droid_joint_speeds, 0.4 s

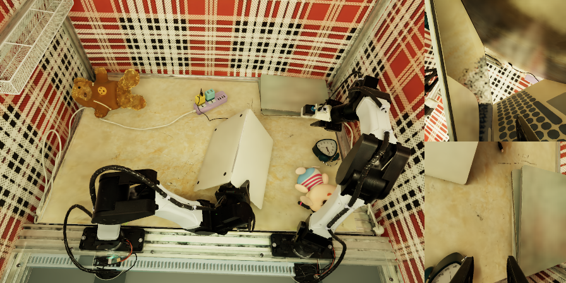R joints -21 103 89 -60 -30 -109, 401 -366 173, 41 39 -83, 91 -6 42, 34. L joints -85 109 50 22 -56 118, 176 -103 99, 85 -39 -35, 20 86 -47, 43. Camera -161 3 892, 53 -1 -85, 3 -100 3

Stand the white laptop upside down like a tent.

[0.00, 0.00, 0.00, 0.00, 0.00, 0.00, 0.64, -0.18, -0.17, -0.09, -0.23, -0.16, -0.18, 0.54]
